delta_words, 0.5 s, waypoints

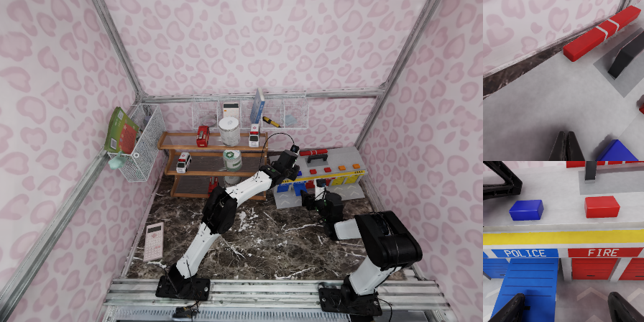R 281 809 524, -17 33 93, 98 7 16, 72. L 202 748 627, 46 57 68, 83 0 -56, 0. Camera 898, -4 74 67, 100 5 0

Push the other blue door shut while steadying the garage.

R right 3 down 50 away 29 cw 1 tipleft 1 open 1 L left 7 down 29 near 4 tipnear 3 tipleft 4
